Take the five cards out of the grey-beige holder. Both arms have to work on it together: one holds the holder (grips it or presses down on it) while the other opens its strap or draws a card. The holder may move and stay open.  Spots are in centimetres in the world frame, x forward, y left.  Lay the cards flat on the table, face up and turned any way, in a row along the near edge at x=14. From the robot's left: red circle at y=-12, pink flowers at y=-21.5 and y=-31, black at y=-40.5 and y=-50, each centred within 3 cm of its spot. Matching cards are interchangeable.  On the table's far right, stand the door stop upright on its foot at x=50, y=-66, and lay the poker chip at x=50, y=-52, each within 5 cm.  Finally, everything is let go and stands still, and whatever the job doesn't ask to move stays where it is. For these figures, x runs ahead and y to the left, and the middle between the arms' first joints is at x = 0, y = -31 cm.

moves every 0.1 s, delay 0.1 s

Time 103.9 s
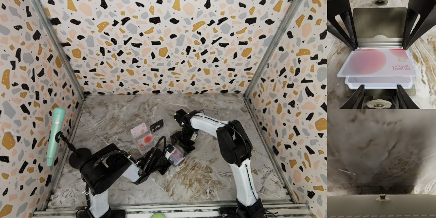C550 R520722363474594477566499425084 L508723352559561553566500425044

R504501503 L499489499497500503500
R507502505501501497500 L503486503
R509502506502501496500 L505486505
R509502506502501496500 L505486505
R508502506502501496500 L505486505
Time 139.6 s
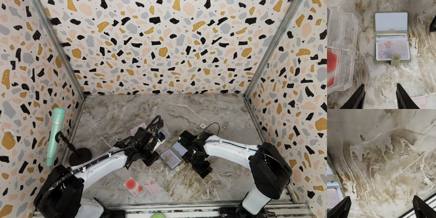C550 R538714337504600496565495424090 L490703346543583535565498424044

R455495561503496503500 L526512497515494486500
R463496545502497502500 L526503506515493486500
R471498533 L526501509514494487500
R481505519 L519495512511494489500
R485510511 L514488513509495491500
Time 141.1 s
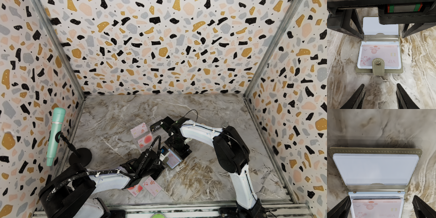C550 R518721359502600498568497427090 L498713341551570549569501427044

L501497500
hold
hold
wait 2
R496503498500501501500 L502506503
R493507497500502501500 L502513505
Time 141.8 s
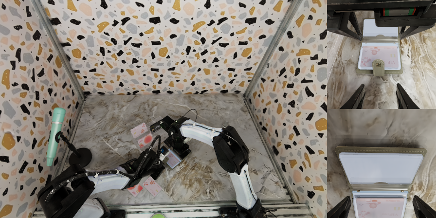C550 R517720360501600499568498427090 L498713341552569550569501427044

R493511496 L503519507
R495513496 L503521508500502500500
R497511497 L503518507
R499510496 L502515507
R501509495 L501511504
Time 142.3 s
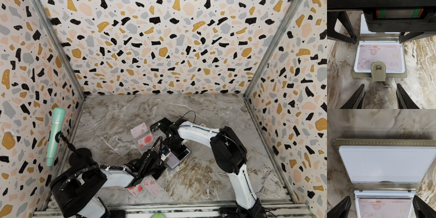C550 R514723360500600500567500426090 L500718343552570549568501427044

R502508495 L499508502
R503507495 L498506500
R504506495 L497507499
R504506495 L496508498
R504506495 L495509498
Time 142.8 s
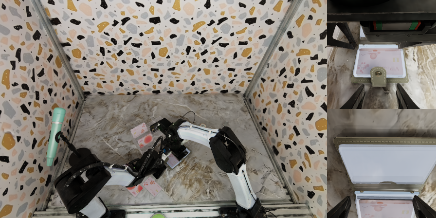C550 R514723359500600500567501426090 L501718345553568550568501427044

R503504496 L495509498
R502502497 L496507497
L498504498
hold
hold
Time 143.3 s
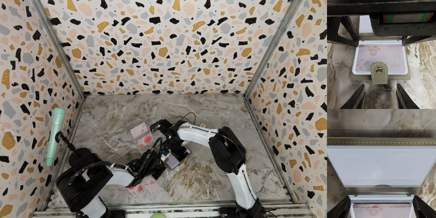C550 R515725358501600499567499426090 L500720344553570549567501426044

hold
hold
R500499501500500500495
R500499501500500500495
R500499501500500500494
hold
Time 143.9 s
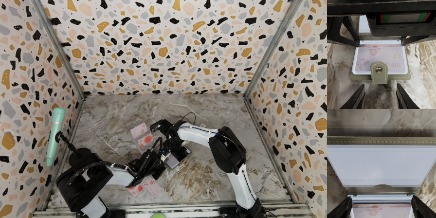C550 R515725358500600499567499426086 L500721344553570549567501426044

hold
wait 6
R501497501495500505500
R503496502491500510500
R505494504486500515500
R507493505484500518500
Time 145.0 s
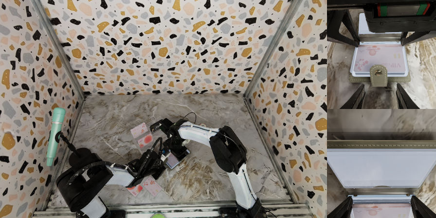C550 R515724358495600493567498426084 L500721344553570549567501426044

R505493504485499518495 L501498501502500497500
R502495501486498517495 L502495501505500494500
R498496496490497512495 L503495501505500494500
R496497495494496508507 L505493503504500495500
R496496495497497505500 L507491504503500496500
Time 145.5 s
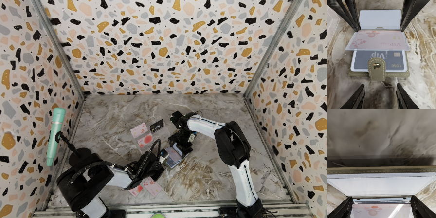C550 R518723361478595479565498424084 L499722343554568550567501426044

R497497497498498503500 L506492503502500497500
R498498498498499502500 L505494503502500498500
R499498499 L504494502
L504495502
L503496502
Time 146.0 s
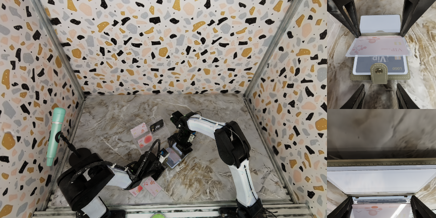C550 R517722360476594476567498426084 L499720344555566551567501426044

L502497502
L502497501
L502498501
L501497501
L502498501
L502498501
L501498501
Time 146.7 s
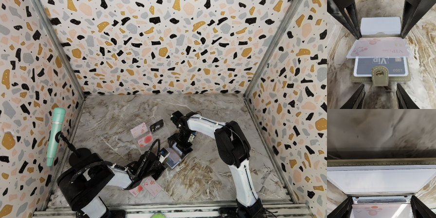C550 R517722360476594475567498426084 L500720344556565552568501426044

hold
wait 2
L509501507
L518502515
L520505517
L515509513
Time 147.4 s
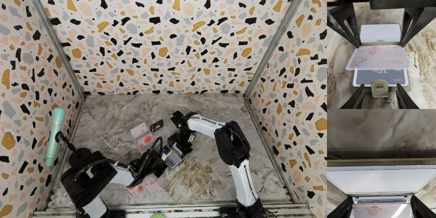C550 R517722360476594475567498426084 L504719348557564552567501426044

L506512506
L503514503
L500515501
L499515500
L497514498
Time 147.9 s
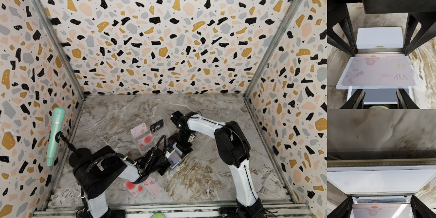C550 R517722360476594475567498426084 L507722351557563552567501426044

L496514496
R504498503503499497500 L494514495497500502500
R507498506506499494500 L493514494497500503500
R513497511508500492500 L493514494497500503500
R518496516510500490500 L492514494497500503500
